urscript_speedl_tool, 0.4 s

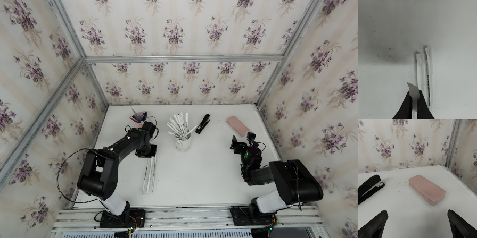R 356 759 497, 12 17 98, 99 4 -12, 84. L -166 814 418, 4 99 11, 100 -3 -8, 6. Camera 877, 0 76 65, 100 0 0

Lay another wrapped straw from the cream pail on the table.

speedl(in_tool([0.000, 0.000, 0.000, 0.00, 0.00, 0.00]), a=5) # right
rq_move(0) # right
speedl(in_tool([0.003, -0.007, 0.053, 0.02, -0.02, -0.04]), a=5) # left
rq_move(203) # left
